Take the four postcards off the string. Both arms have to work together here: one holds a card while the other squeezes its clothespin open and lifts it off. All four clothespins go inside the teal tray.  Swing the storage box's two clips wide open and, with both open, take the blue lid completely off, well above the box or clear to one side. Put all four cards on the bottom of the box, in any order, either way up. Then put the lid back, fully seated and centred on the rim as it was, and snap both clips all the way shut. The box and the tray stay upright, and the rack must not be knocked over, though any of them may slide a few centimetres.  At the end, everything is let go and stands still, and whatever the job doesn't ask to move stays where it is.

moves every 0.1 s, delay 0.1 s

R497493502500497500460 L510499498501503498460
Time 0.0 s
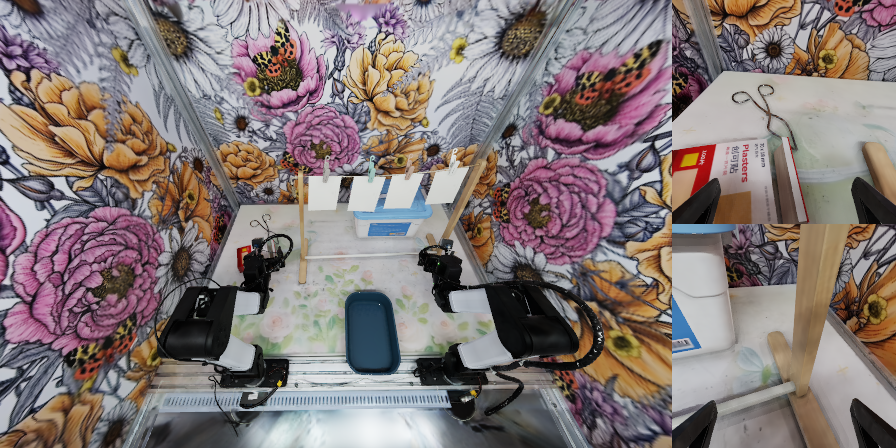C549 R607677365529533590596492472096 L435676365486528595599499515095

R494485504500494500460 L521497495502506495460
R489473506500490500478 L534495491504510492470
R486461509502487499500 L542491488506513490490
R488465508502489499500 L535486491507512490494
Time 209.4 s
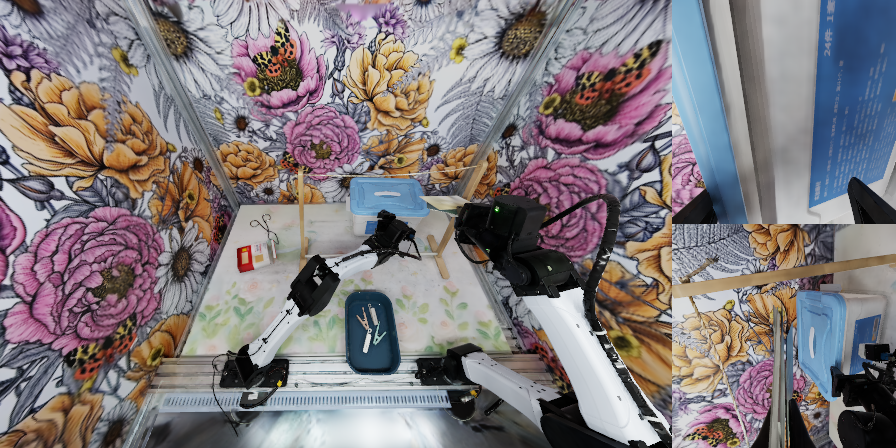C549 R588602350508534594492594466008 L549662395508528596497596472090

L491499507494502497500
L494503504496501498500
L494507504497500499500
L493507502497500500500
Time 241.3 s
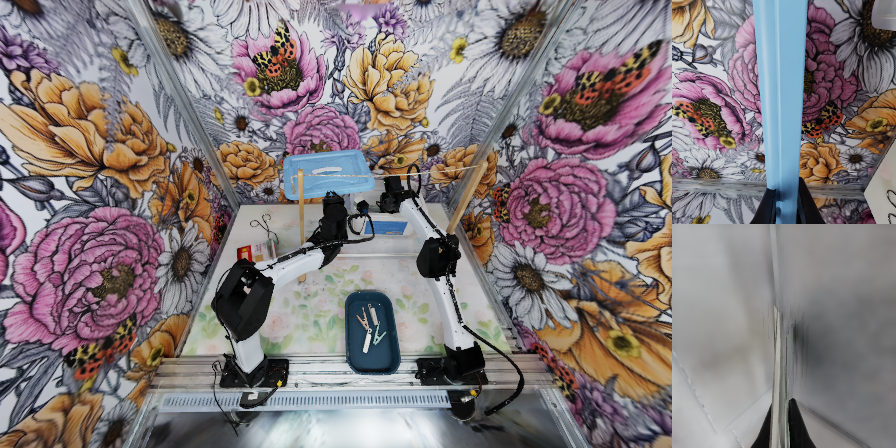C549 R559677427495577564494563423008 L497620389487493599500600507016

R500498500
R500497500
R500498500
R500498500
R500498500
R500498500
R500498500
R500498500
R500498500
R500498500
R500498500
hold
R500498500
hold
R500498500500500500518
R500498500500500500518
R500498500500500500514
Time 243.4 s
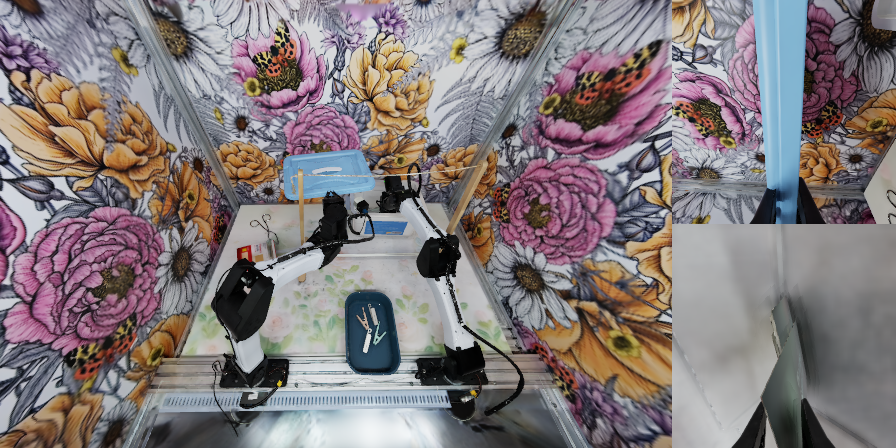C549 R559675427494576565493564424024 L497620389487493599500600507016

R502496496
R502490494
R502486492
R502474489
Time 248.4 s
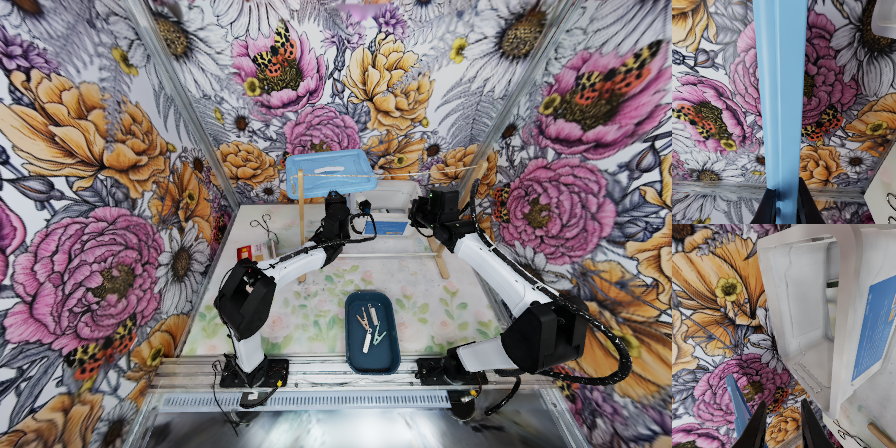C549 R571631385489544589485588455024 L499619389488493599500600507016

R520483468500504494500 L534505504497502500490
R521476465501505494500 L538506504497502500490
R520475465501505494500 L539507504496501500490
R520477465500505494500 L539509504496501500490
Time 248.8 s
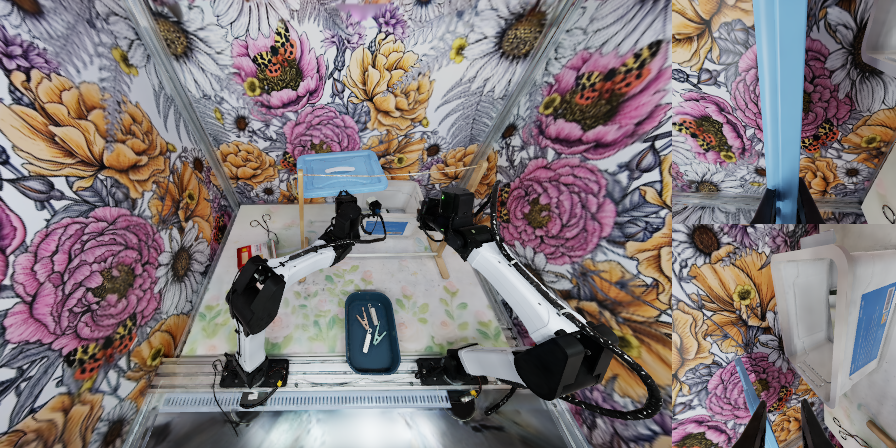C549 R575623376494542591486590458024 L509620390492494600501600506016

R515486476499504495500 L527509503497500501490
R515482476501503495500 L527511504497500501490
R515478475502503495500 L530511505496500501490
R517471470504503494500 L537510506496500500490
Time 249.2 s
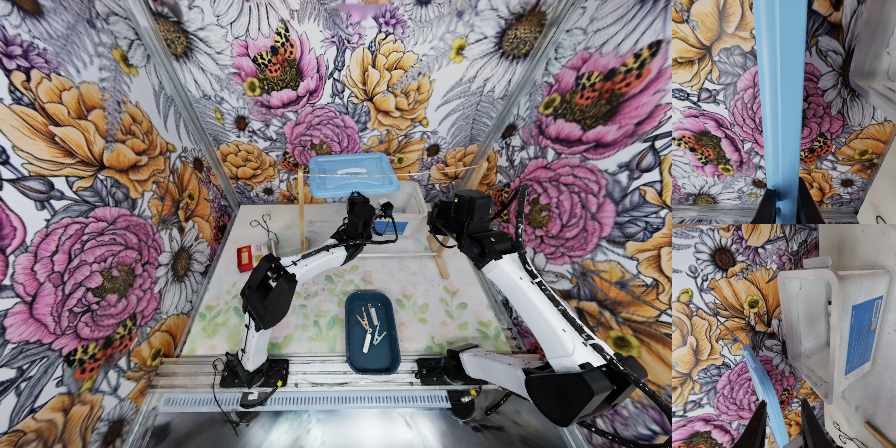C549 R580618367499542591487590458024 L519621391495496600501600504016

R518465467505503494500 L543513505496502501490
R518465466506504495500 L546517505495502501490
R516473472504503495500 L539518505495502502490
R514480476503504495500 L537522506495501502490
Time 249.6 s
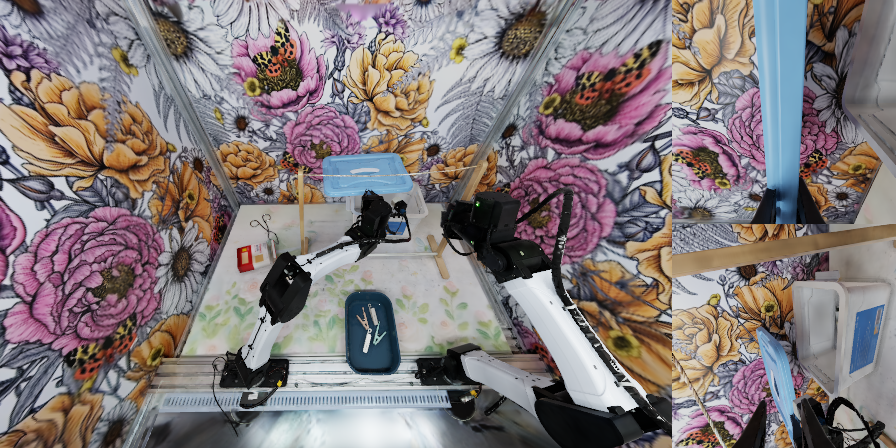C549 R584608357504536593489593464024 L532622393498498600503600502016

R512483479502504495500 L536523507495501502490
R509488485501503496500 L529520506496501502490
R505492491501501497500 L530523505495501502490
R503495496 L528524504495502502490
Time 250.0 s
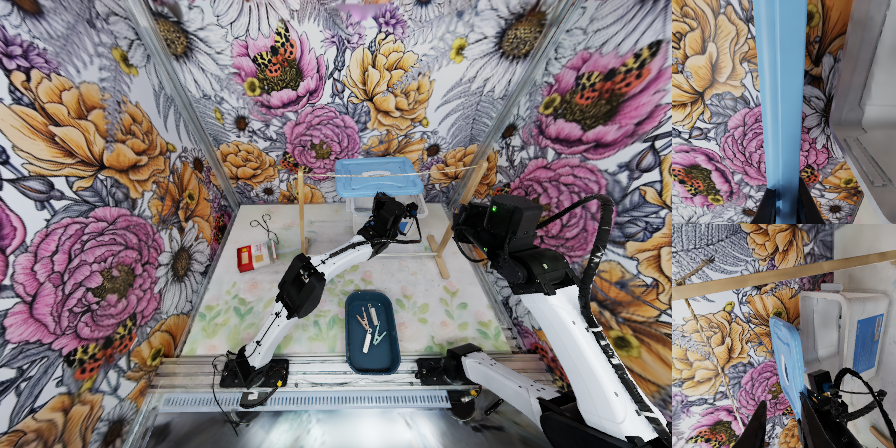C549 R588603351508534594490594467024 L543627396501501600502600499016

R501498499 L524520504496501501490
R501497499 L521523502496502502490
R501497500 L519523502496502502490
R501497500 L518521502497502502490
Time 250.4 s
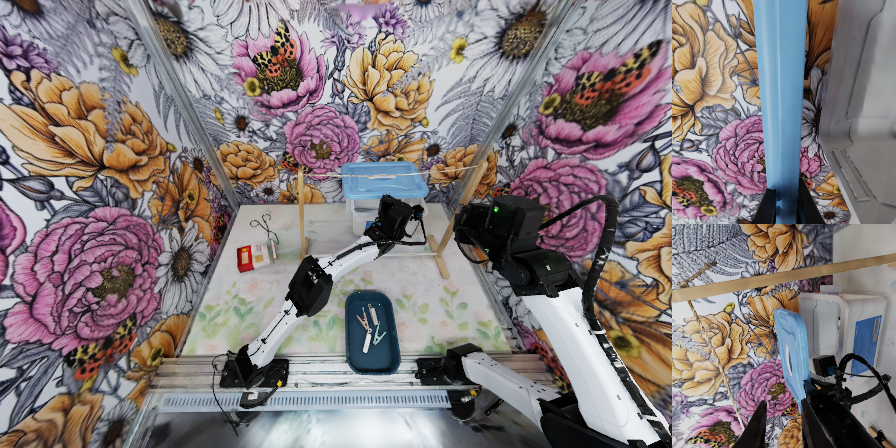C549 R588603350509534594490594467024 L549631397502504600502600496016

R501496500 L514517501497502501490
R501496500 L512516500497502501490
R500497500 L511514500
R499497500 L511514500
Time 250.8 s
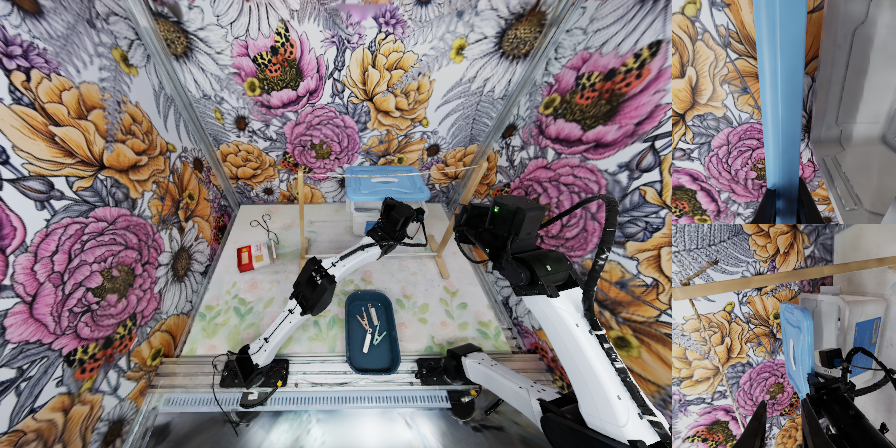C549 R588602350509534594492594467024 L552635398505506600501600494016

R499498500 L511515500498501501490
L510517500
L510517500498502501490
L509514499
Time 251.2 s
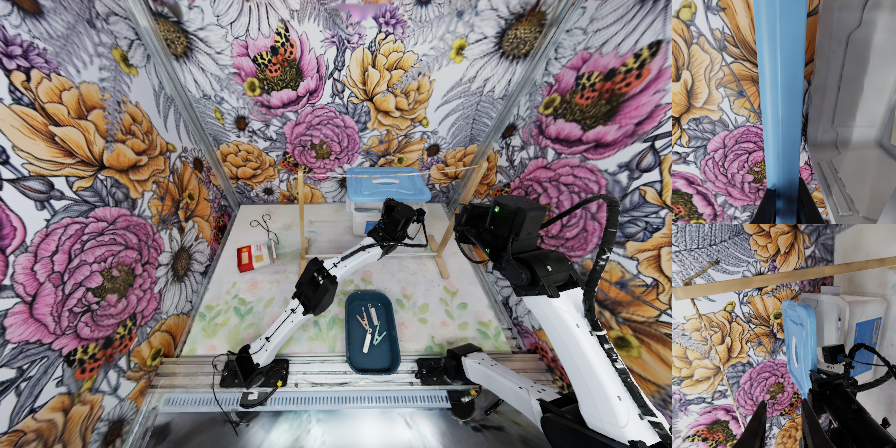C549 R588602350509534594492594467024 L553637399505507600501600493016

L508512499
L506511499
L506511499
L505510499
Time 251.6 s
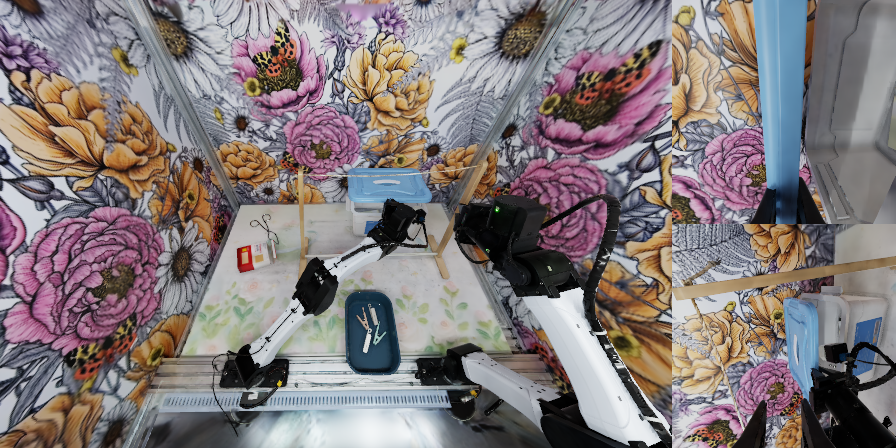C549 R588602350509534594492594467024 L554637399507507600501600493016

L505511499
L505509499
L503504498
L501498498
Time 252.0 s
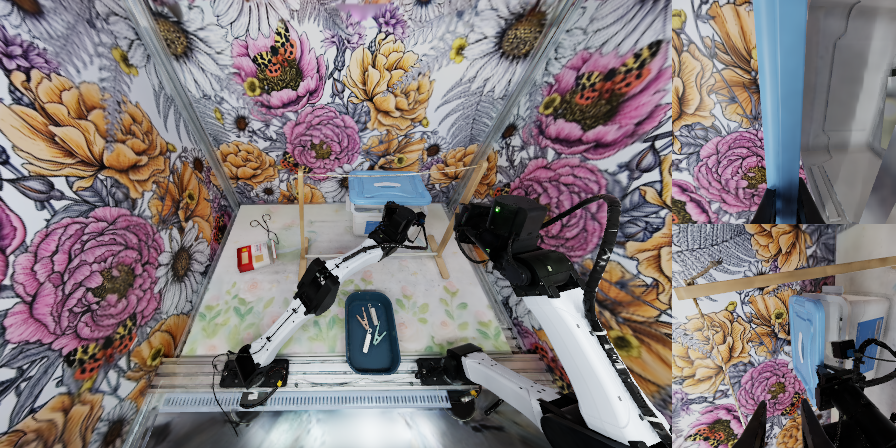C549 R588602350509533594492594467024 L555641399507509599500600491016

L499494499
L497494500
L497495501
L497496501
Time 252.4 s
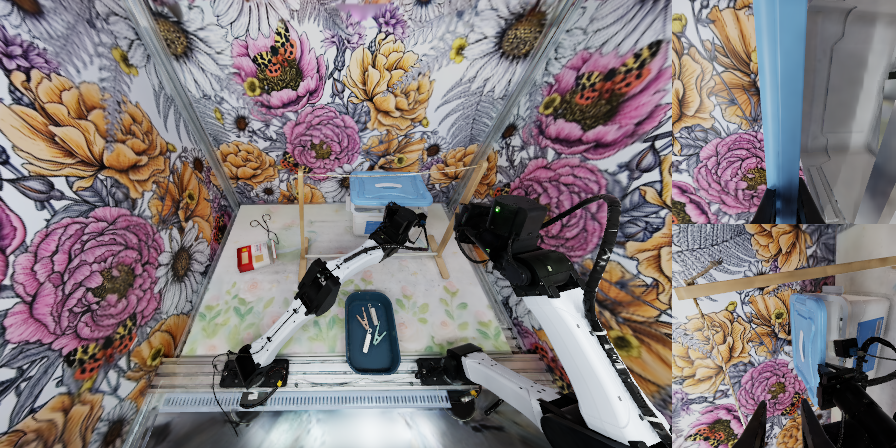C549 R588602350509533594492594467024 L556641398508508599500600492016

L497496500
L498497500
L498497500
L499497500
L499498500
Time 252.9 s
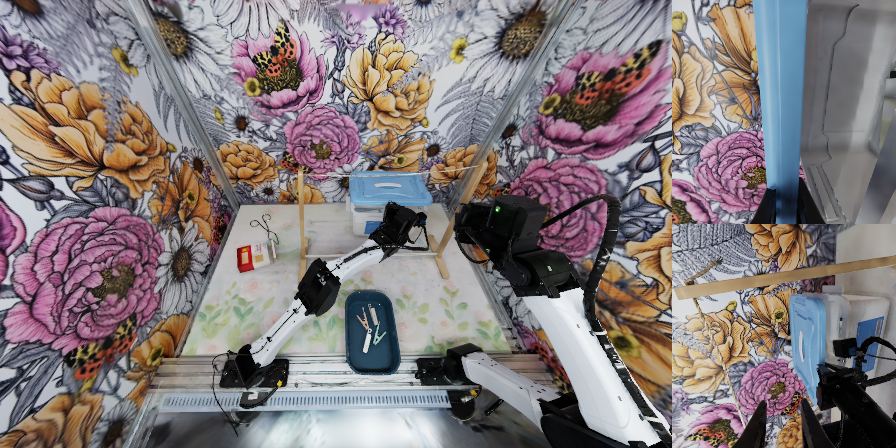C549 R588602350508533594492594467024 L556641398507508599501600492016

L500498500
L500498500
L500498500
L500498500
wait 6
L501508500498500500490
L502515500497501500490
L502515500
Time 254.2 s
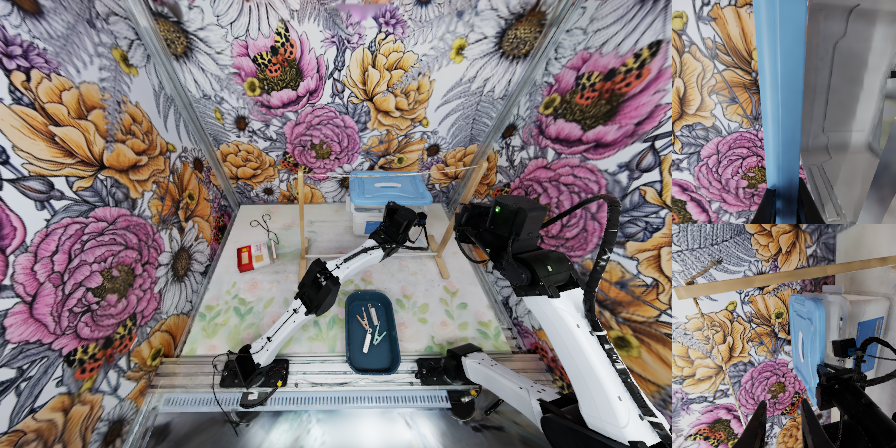C549 R588602350508533594492594467024 L556641398507508599501600491016

L501520500
L502524499497501501490
L502524499497501502490
L502517498
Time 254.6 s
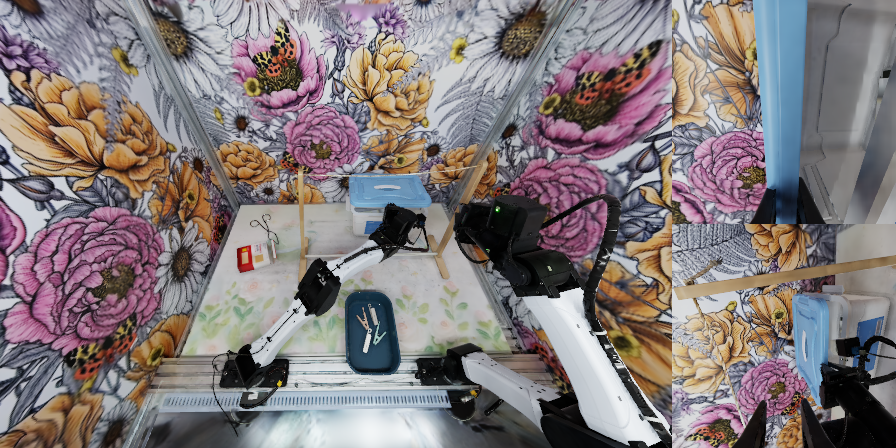C549 R588602350508533594492594467024 L555644398507510599501599490016

L502514496
L501515494
L501513492501501500490
L501509493
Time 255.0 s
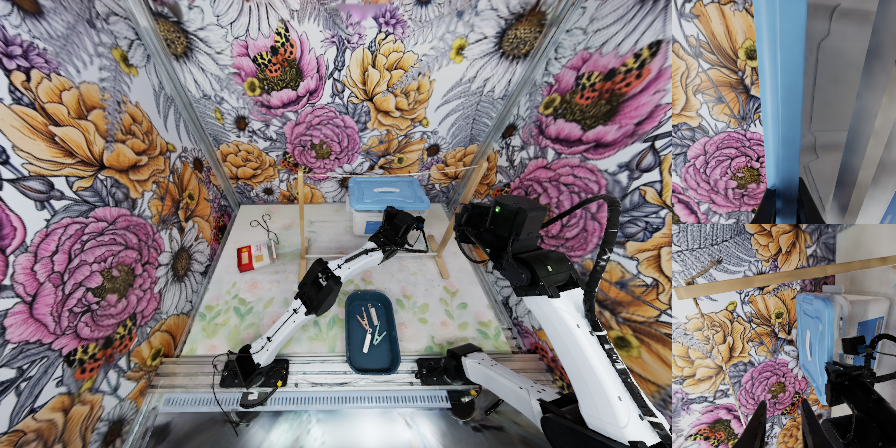C549 R588602350508533594492594467024 L555647398507510599502599489016

L501508492502501502490
L501509491503501502490
L501509491503501502490
L501507493
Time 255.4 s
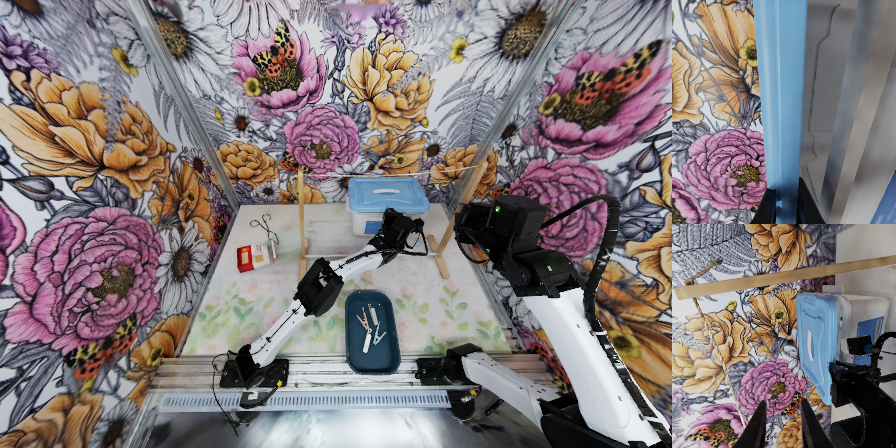C549 R588602350508533594492594467024 L555649397507507600503600493016

L501504494
L501503495
L501503495
L501503495
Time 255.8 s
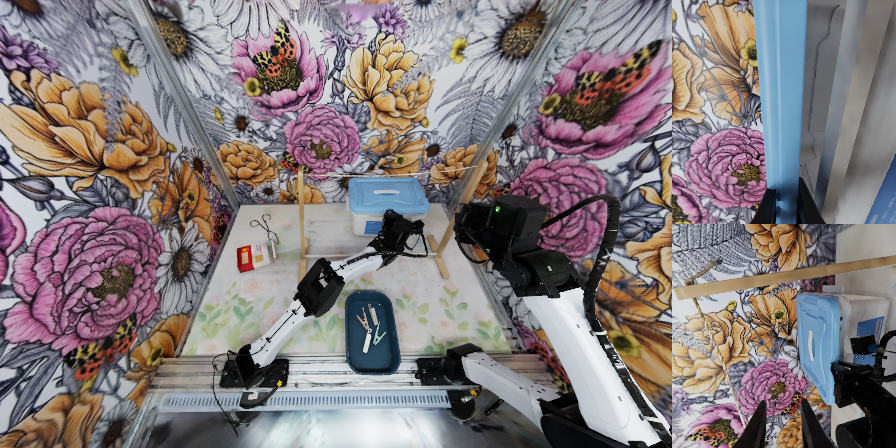C549 R588602350508533594492594467024 L555650397507506600503600494016

L501503496
L501502497499500503490
L501502498
L500502499
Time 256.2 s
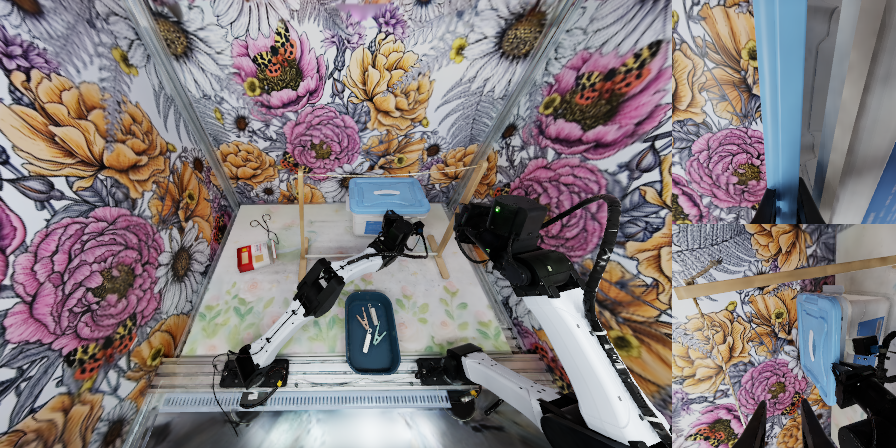C549 R588602350508533594492594467024 L555650396507505600503600495016

L500502499
L500502499
L500502499
L500502499
L500503499
L500503500
L500503500
